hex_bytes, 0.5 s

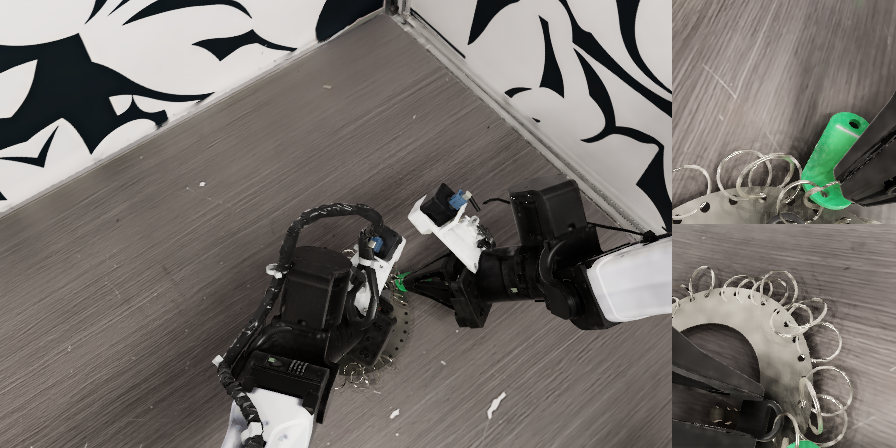R 90 721 343, -80 56 19, 42 31 85, 2. L 43 733 332, 45 63 63, 82 -1 -58, 17. Camera 753, 0 86 50, 100 0 0

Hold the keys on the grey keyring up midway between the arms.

9936D978D8537BE6ACFFF9197A66228E8851708FC3
